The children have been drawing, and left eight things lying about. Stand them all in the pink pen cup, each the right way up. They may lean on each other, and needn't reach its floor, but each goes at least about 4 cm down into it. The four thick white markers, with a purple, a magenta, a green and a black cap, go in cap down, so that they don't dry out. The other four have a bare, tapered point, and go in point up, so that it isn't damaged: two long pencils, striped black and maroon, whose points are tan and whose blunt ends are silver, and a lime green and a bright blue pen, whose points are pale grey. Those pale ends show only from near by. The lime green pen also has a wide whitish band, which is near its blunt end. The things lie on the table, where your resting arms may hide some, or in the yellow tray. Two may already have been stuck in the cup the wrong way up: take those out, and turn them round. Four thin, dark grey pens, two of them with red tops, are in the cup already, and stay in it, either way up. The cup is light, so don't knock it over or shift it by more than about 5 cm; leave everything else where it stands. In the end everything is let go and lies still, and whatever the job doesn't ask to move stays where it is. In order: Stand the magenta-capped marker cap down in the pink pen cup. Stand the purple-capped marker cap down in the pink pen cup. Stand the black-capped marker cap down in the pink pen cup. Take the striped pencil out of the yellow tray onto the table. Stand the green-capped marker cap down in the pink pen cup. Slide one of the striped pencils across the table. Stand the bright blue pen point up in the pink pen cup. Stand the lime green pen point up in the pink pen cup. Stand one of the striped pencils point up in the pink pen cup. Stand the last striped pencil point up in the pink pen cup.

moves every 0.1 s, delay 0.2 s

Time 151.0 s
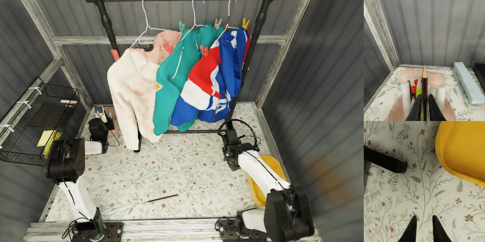C550 R558701355522591536535526410021 L387689419478518596598507521009

L501474503509500501492
L501474503509500501492
L501474503509500501492
L501474503509500501492
L500476503508500501492
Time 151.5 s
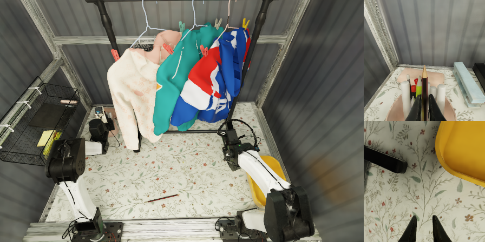C550 R558701355522591536535526410021 L387689419478517596598507521009

L501479503506500500492
L501483502505500500492
L501486502504500500492
L501487502503500500492
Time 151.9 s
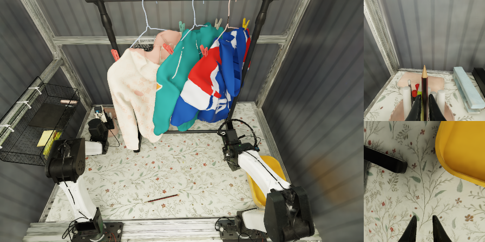C550 R558701355522591536535526410021 L387687420478513597598507521009

L501489502
L501490501
L500492501
L500495500
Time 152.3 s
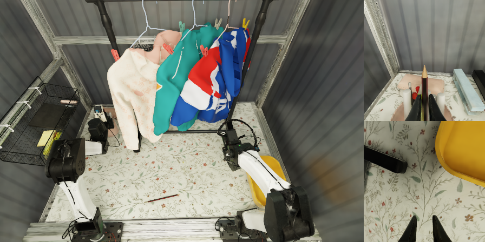C550 R558701355522591536535526410021 L387685420478511597597507521009

hold
L501503500
L500504500
L500504500
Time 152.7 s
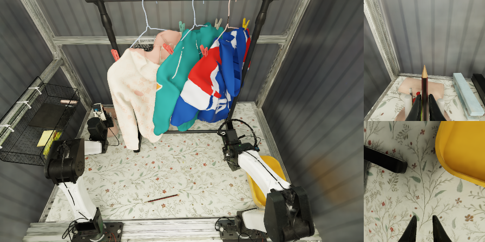C550 R558701355522591536535526410021 L387682420478509597597506521009

L500504499
L500503500
L500502500
hold
hold
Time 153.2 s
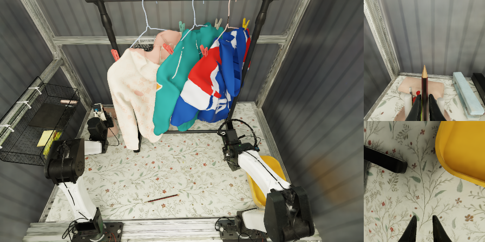C550 R558701355522591536535526410021 L387683420478510597597506521009

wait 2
L500500500500500500514
L500500500500500500514
L500500500500500500512
hold
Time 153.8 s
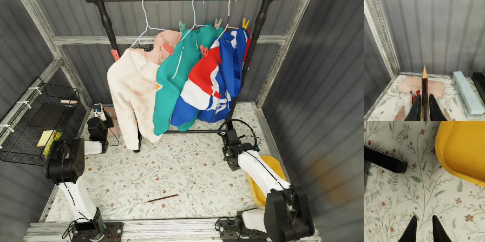C550 R558701355522591536535526410021 L387683420478511597597507521015

hold
hold
L501496494
L503492489
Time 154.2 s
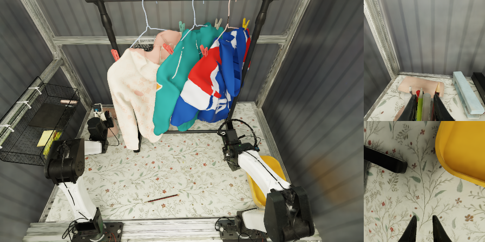C550 R558701355522591536535526410021 L387683420478511597597507521021

L506485476499501500507
L508483465497502501507
L509487462495503501500
L511493461490507502500
L513501460484511504500
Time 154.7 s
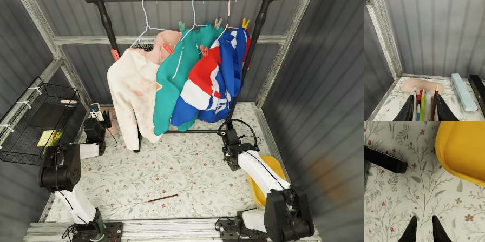C550 R558701355522591536535526410021 L387675413478509597597506521027

L513511465482511504500
L514517464479514505500
L513525462476515506500
L515531456472518507500
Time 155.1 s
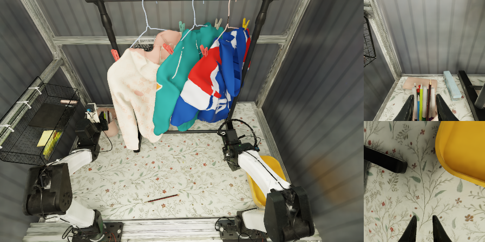C550 R558701355522591536535526410021 L392665403486513598599510513027

L517530453472519507500
L520530452471521507500
L521529452471521507500
L523525452473521506500
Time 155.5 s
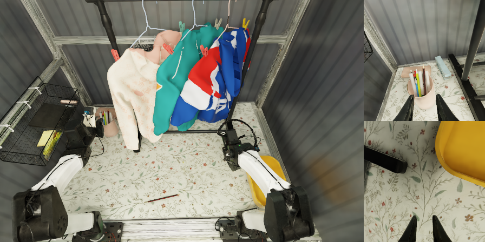C550 R558701355522591536535526410021 L395665390499530595598517496027

L524521450474521506500
L519520461480516504500
L519519461481516504500
L521519459480516504500
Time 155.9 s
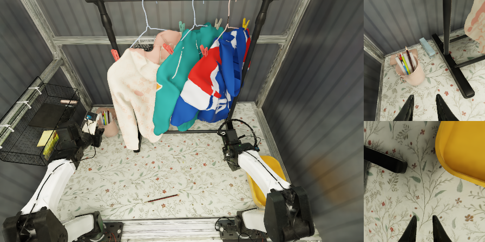C550 R558701355522591536535526410021 L401667377512550586594521474027

L519515463483514504500
L523511462484515504500
L528513461484516505500
L530514463484515504500
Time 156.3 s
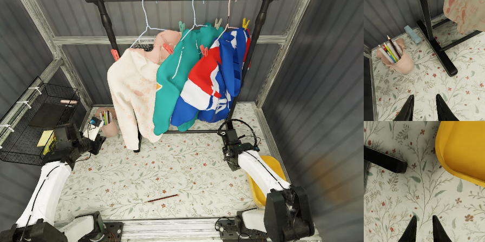C550 R558701355522591536535526410021 L405669367519562576590520460027

L532514462484515505500
L531515462484514506500
L530514463485513507500
L531516464485513507500
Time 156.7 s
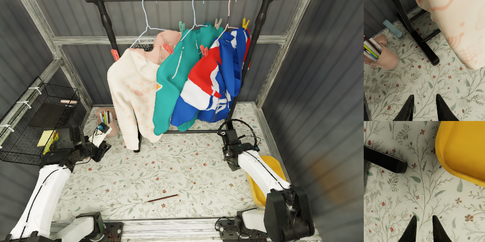C550 R558701355522591536535526410021 L415670357527572564581519445027

L530517466486512508500
L530518468486511508500
L530521471486510508500
L529523475486508508500
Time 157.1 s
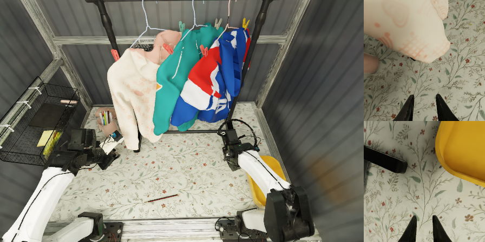C550 R558701355522591536535526410021 L427672347532580551569517430027

L530525477486507509500
L518521485489503507500
L518522487490503507500
L521523487491503507500
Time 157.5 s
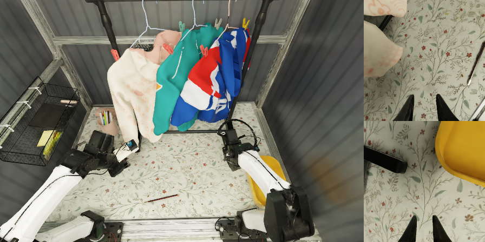C550 R558701355522591536535526410021 L439677339532587538557514419027

L530528484489506509500
L522524488491504507500
L520523490492503507500
L523523490493503506500
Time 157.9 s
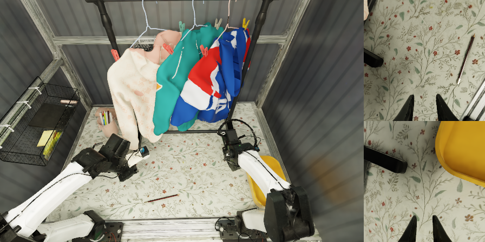C550 R558701355522591536535526410021 L448683334530591528549511413027

L531527487493506507500
L524522490494504506500
L523521491495503506500
L525522491495504506500
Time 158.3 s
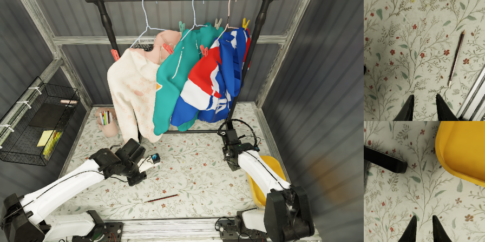C550 R558701355522591536535526410021 L456689330526595520542507409027

L531526488494505507500
L524523490495504506500
L523523489495504505500
L524523488496504505500
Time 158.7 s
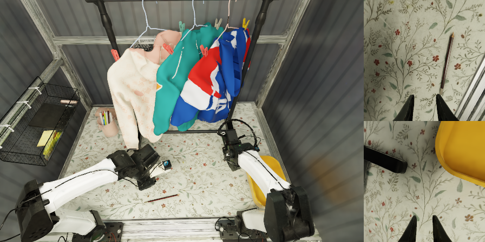C550 R558701355522591536535526410021 L465695326522597513535505406027

L527526486495505506500
L523524487495504506500
L517521490496503506500
L514518492497502505500
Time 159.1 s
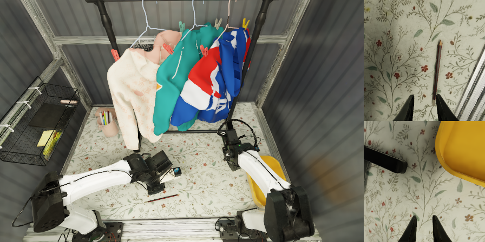C550 R558701355522591536535526410021 L473701322519598509528503404027

L512517492497502505500
L509518492497502505500
L506516493497501505500
L505515494497501505500
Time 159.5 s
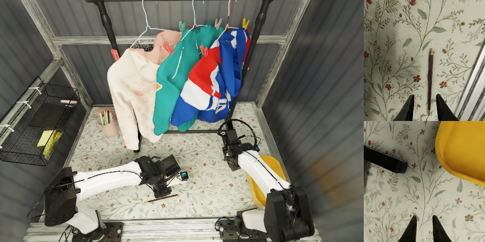C550 R558701355522591536535526410021 L479704320517598506525502403027

L504514494497501505500
L504514494497501505500
L503515493497501505500
L502514494497501505500
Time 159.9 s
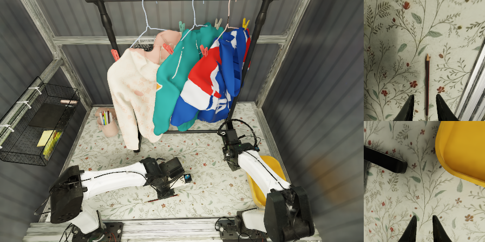C550 R558701355522591536535526410021 L481706319516599505523502403027

L499513495497501505500
L497511496497500505500
L496510496497500504500
L496510496497500504500
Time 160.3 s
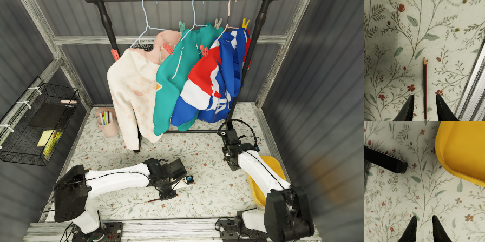C550 R558701355522591536535526410021 L483707318515599505522501402027

L496510496497500504500
L496509496498500504500
L497506496498500503500
L497503497
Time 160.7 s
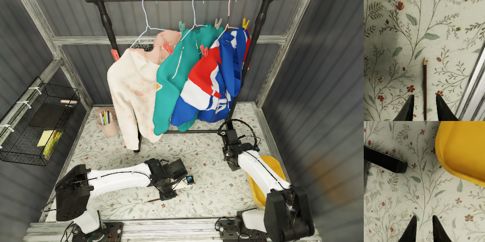C550 R558701355522591536535526410021 L483709318514599504522501402027

L497501498
L498500499
hold
hold
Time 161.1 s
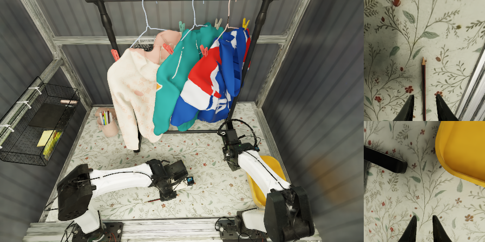C550 R558701355522591536535526410021 L483710318513599503522500402027

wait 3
L501510502
L502519503
L501524504
L500525503500499500500
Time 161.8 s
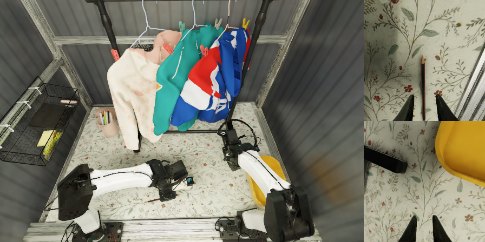C550 R558701355522591536535526410021 L482710317512599502522500402027

L499519502
L500516501
L500514501
L498515501
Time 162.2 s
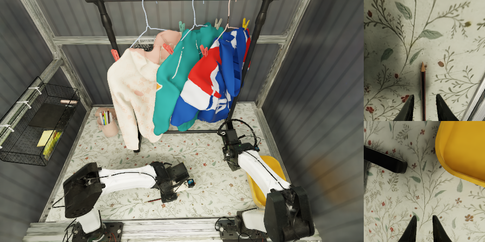C550 R558701355522591536535526410021 L483716318511599502522499402027

L497515500
L497513500
L497513500
L497513500
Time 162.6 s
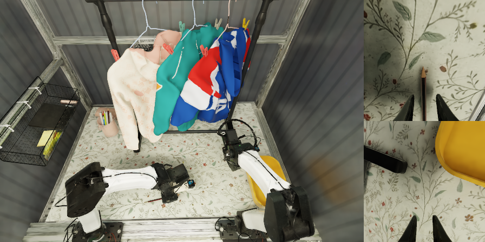C550 R558701355522591536535526410021 L484719318512599502522500402027

L496512500
L496509500
L496507500
L496506499
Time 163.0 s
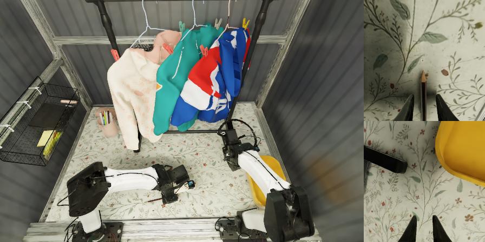C550 R558701355522591536535526410021 L484721318512599502522500402027

L495506499
L495506499
L496505499
L498502500
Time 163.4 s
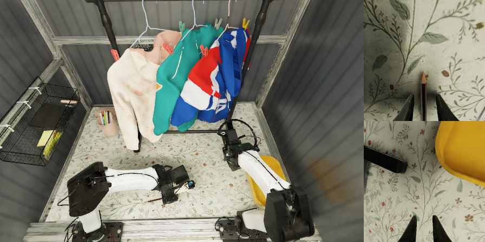C550 R558701355522591536535526410021 L484722318512599502522500402027

L498502501
L498503500500500500473
L498503500500500500473
L497503499500500500489
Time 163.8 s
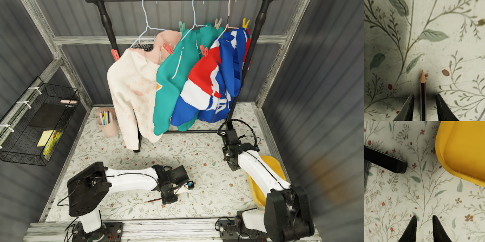C550 R558701355522591536535526410021 L483722318512599503522500402019

L497503499500500500492
L497503499500500500492
L497502499500500500492
L499494499
L501486498499500501492
L495466501500499500492
L491446504501497499492
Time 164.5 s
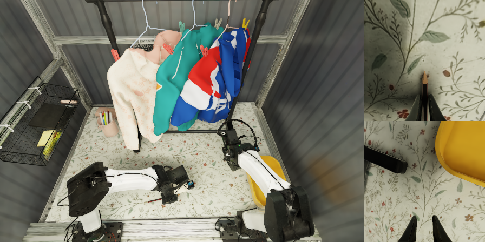C550 R558701355522591536535526410021 L483722318512599503522500402009

L481431511504493496492
L470424517506490494492
L459428519507487494492
L453433518507486496492
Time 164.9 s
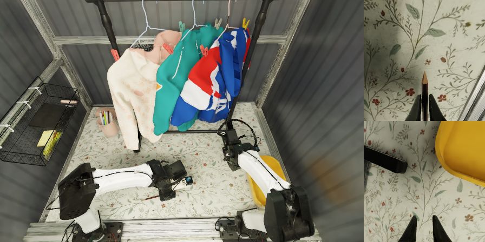C550 R558701355522591536535526410021 L481710320514599504525500403009

L451438517508486496492
L450439518508486496492
L448439518509485495492
L448440518510485495492
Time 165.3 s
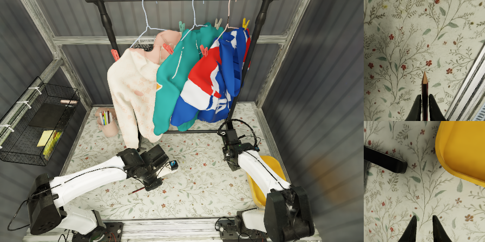C550 R558701355522591536535526410021 L467691325520597512540503408009

L446442517511486495492
L446443516512486496492
L444445516513486496492
L445446517514485495492
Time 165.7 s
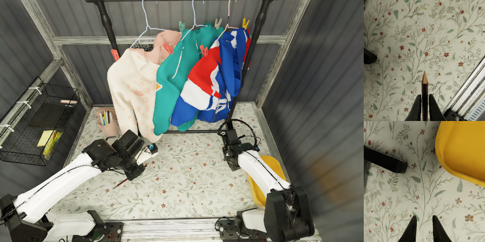C550 R558701355522591536535526410021 L452674333523594525558507419009

L450455517514487496492
L458462516513489496492
L466469515512492496492
L469472519513492496492
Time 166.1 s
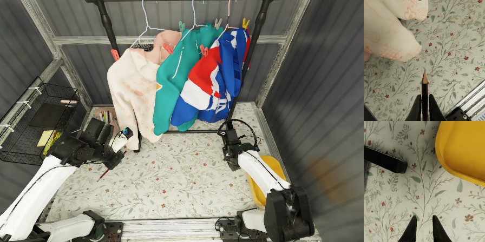C550 R558701355522591536535526410021 L434660340520589541574513435009

L470472524515491495492
L473471526517492495492
L474470531519491495492
L474471533520491496492
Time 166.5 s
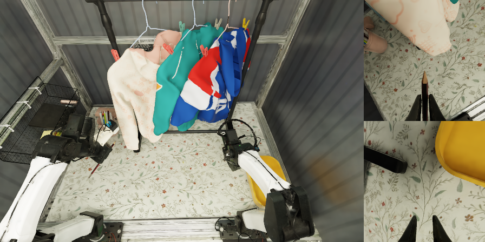C550 R558701355522591536535526410021 L422657346517586549584514447009

L477474532519492496492
L476478535520491497492
L476481538520490497492
L479482536519491497492
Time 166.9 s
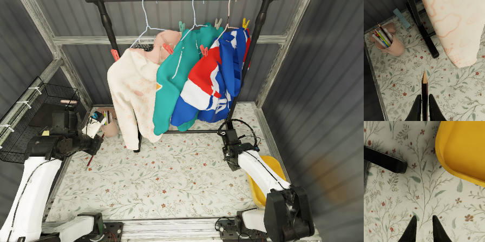C550 R558701355522591536535526410021 L412653354513578561591515461009

L480481540520489497492
L480481544522488497492
L483482540520489497492
L480481542522486498492
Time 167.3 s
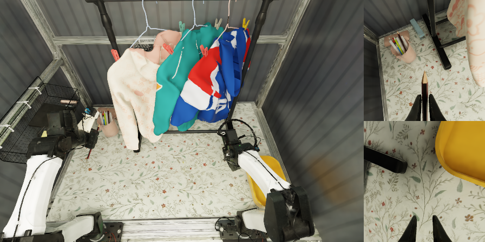C550 R558701355522591536535526410021 L406653363508570571595517473009

L478478546524484498492
L481478538521487499492
L479478540523485498492
L478477541525484498492
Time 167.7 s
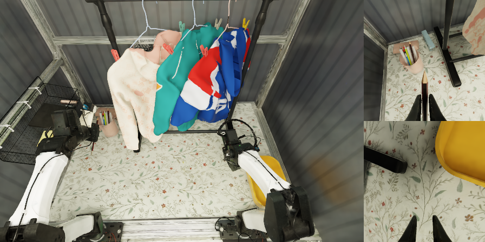C550 R558701355522591536535526410021 L402654374502560580598516486009

L482477533522486499492
L483477532522486499492
L484474530523487499492
L484475529523487499492
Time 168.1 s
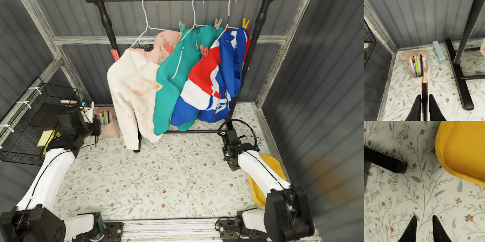C550 R558701355522591536535526410021 L397656384493550586599514500009

L488476523519490500492
L491475519518491500492
L492473516517492500492
L492477515516492500492
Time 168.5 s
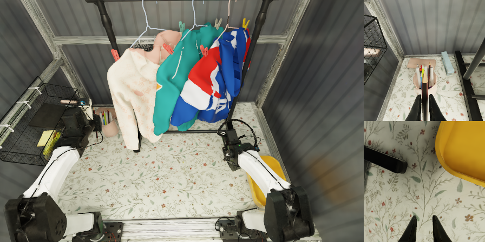C550 R558701355522591536535526410021 L393657391484540590599512512009

L493480514514493500492
L494482512513494500492
L494481511513494500492
L494481510513494500492
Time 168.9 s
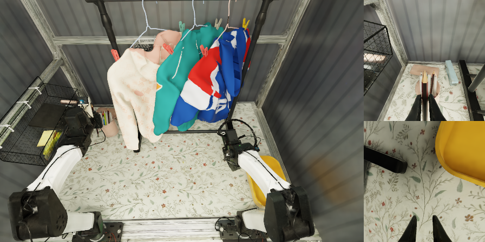C550 R558701355522591536535526410021 L391656395479532592598510519009

L496481509512495500492
L497481506510496501492
L498481504508497501492
L499482502507498501492
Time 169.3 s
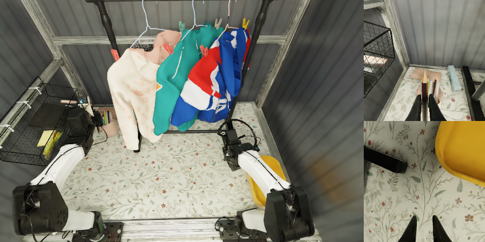C550 R558701355522591536535526410021 L389656398476528593597508523009

L500483502507498501492
L500483502507498501492
L500483502506498501492
L499486501505499501492
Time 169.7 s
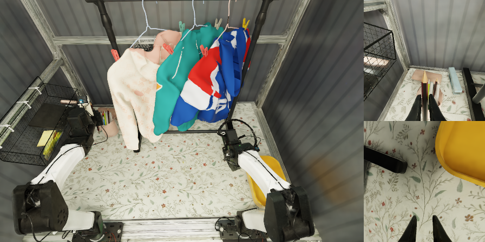C550 R558701355522591536535526410021 L389655398475526593597508524009

L499489501504499501492
L499491500503499500492
L500494500
L501496500
